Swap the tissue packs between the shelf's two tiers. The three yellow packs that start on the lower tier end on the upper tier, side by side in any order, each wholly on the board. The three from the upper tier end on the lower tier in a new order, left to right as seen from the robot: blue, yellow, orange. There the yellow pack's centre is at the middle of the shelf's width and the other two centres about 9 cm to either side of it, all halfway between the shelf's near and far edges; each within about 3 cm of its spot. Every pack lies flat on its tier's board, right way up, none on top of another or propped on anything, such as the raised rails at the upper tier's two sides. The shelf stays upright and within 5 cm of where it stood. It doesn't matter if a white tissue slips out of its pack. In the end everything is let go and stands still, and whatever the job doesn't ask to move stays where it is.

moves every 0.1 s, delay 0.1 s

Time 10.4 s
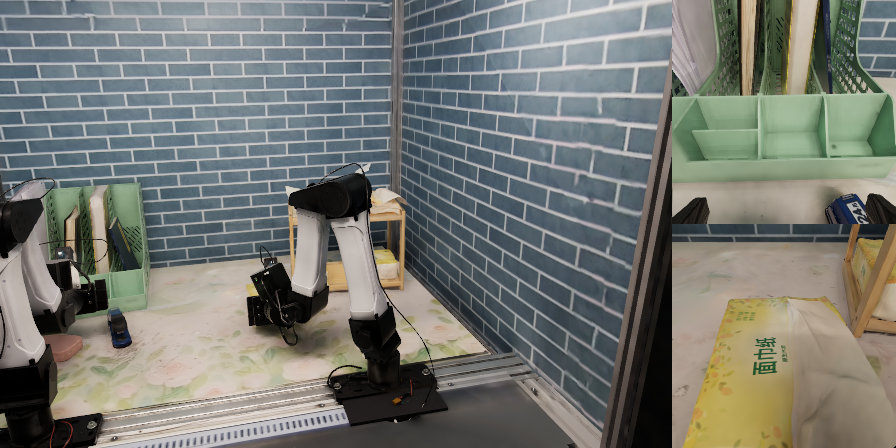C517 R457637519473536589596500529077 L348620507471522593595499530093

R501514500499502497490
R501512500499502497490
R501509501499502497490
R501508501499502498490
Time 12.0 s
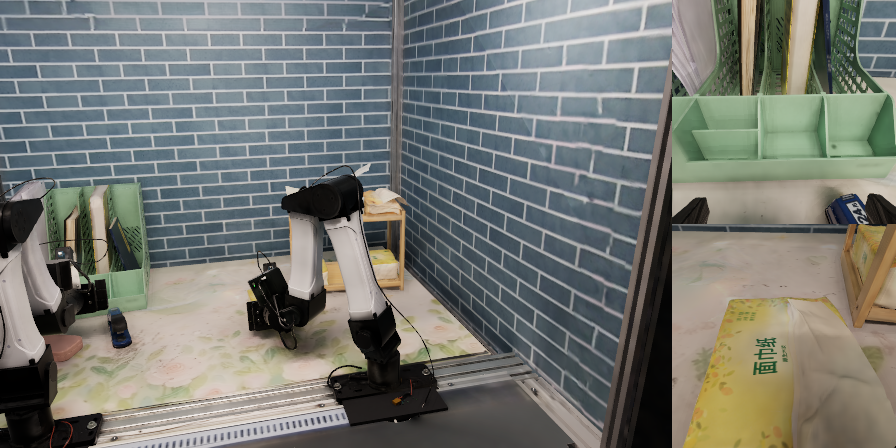C517 R457640519475538589596498527076 L348620507471522593595499530093

hold
R500500500500500500517
R500500500500500500517
R500500500500500500514
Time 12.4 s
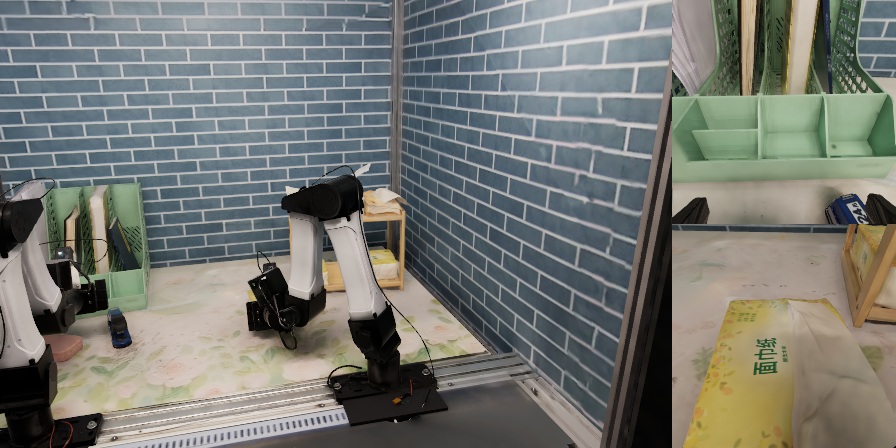C517 R457640519476538589596498527085 L348620507471522593595499530093

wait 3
R501496500501500501500
R503492499
R509494491501502500500
R515495482500503499500
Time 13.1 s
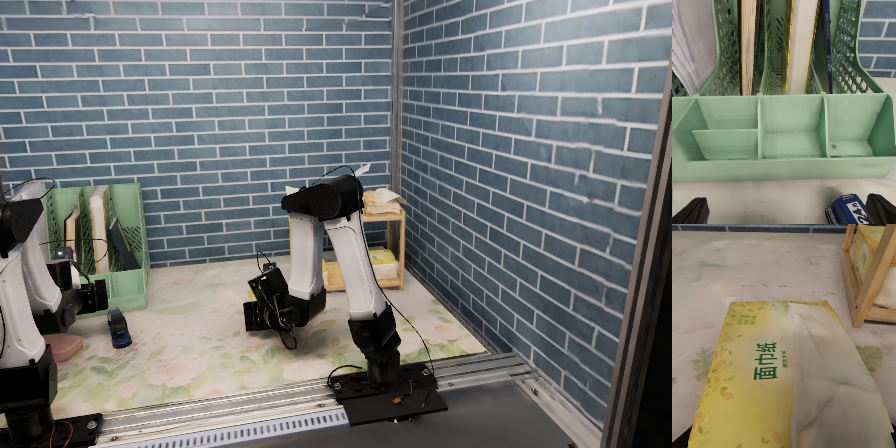C517 R457640519476538589596498527092 L348620507471522593595499530093

R519494474499502496500
R521492473497502493500
R518475479498502493500
R514463485497501493500
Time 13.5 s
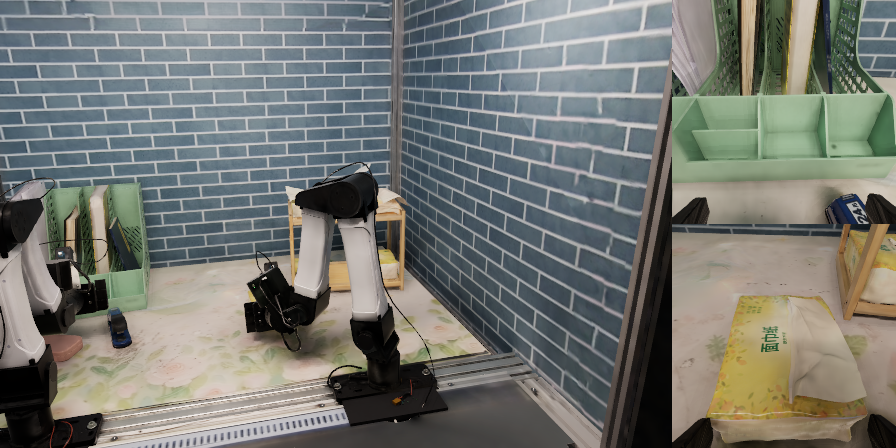C517 R459635512475537589596497528092 L348620507471522593595499530093

R516452495497501493493
R517447502496500493493
R524450514496501493495
R529455524496502492500
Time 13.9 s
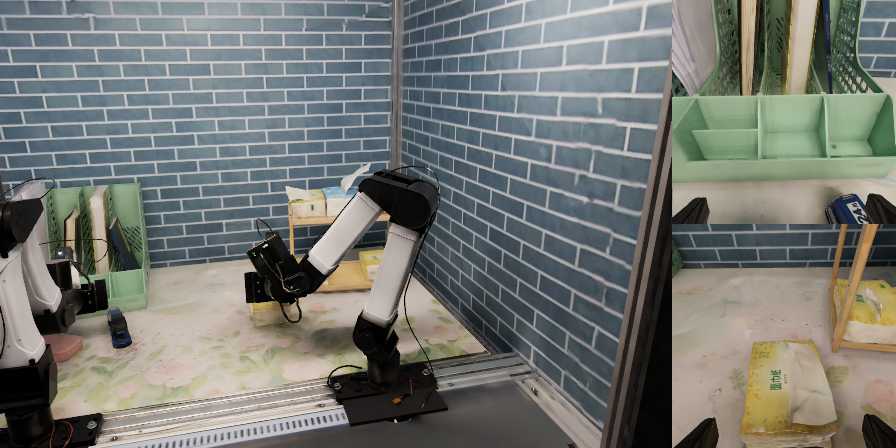C517 R459618510474535590596501528086 L348620507471522593595499530093

R533460531496502492500
R530460533496501493500
R527464535495501493500
R524468538494501493500
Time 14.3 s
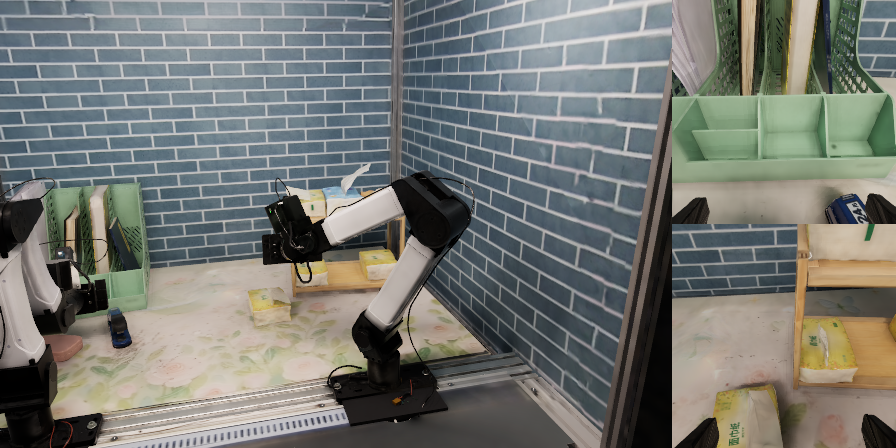C517 R471598523484535592598500517085 L348620507471522593595499530093

R520469535495501495500
R518470532497502496500
R512475526498500498500
R509479525499500499500
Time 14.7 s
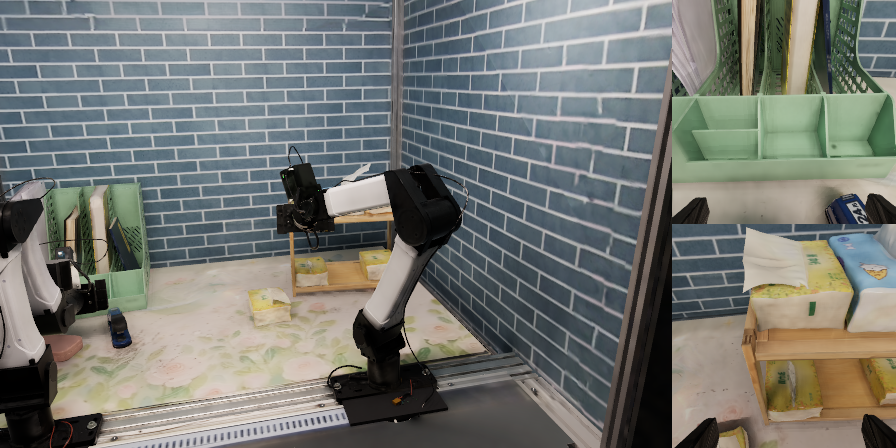C517 R478587535491537592599499510085 L348620507471522593595499530093

R504489521
R500495516499497499500
R498498511500496500500
R498496510501497501500
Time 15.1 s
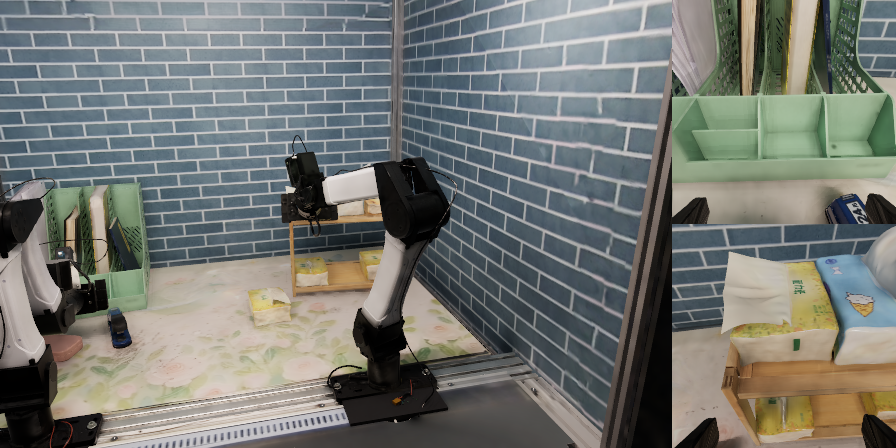C517 R481583542494538592600498507085 L348620507471522593595499530093

R497492509502497501500
R498491510502498501500
R499490511503498502500
R500490511503499502500
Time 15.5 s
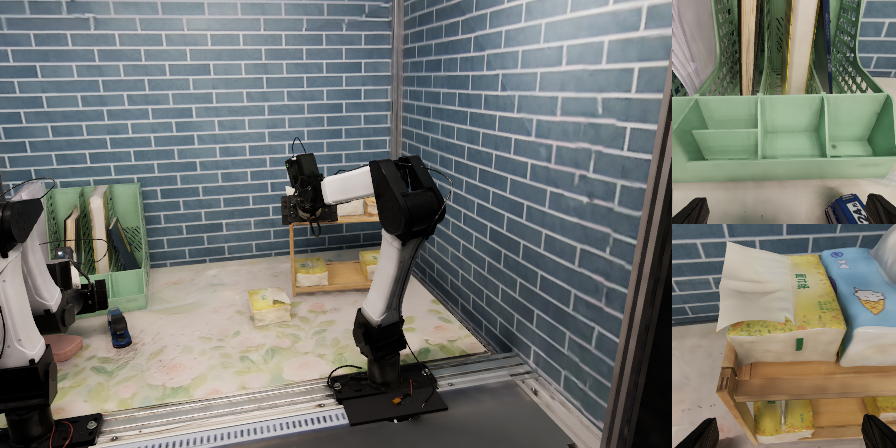C517 R480585544494540591600497508085 L348620507471522593595499530093

R499491509503499502500
R498490506503498502500
R499488505503498502500
R499488504503498502500
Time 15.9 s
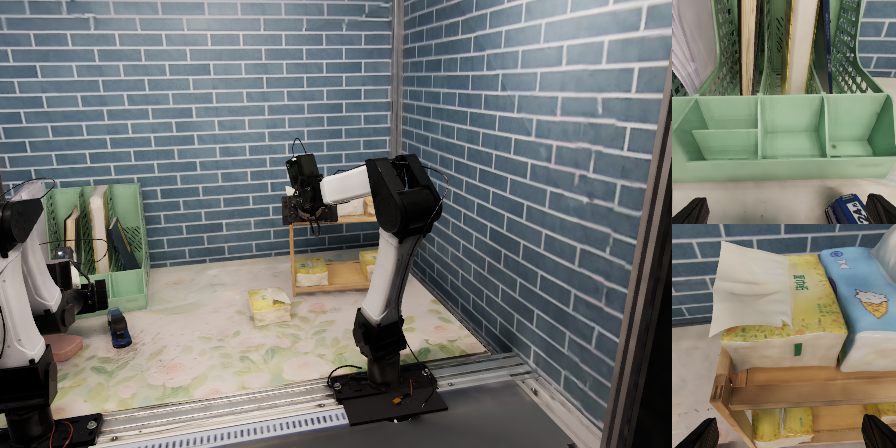C517 R481586546494540591600497507085 L348620507471522593595499530093

R499488504503498502500
R499489503503498501500
R499491503502498501500
R499493502
